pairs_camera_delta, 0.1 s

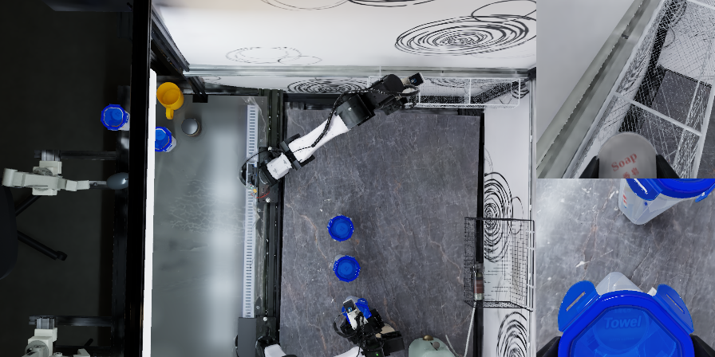R 302 456 1840, -5 -34 94, 86 -49 -13, 85. L 396 -261 1613, 70 -31 65, 42 91 -3, 40. Camera 2016, -1 -2 -100

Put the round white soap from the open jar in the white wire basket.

R: position x=-3 y=+1 z=+8 rotation rx=-0.4 ry=-2.1 rz=+0.0 grip=-6 | L: position x=-1 y=-2 z=+7 rotation rx=-0.4 ry=-1.4 rz=-0.5 grip=-7
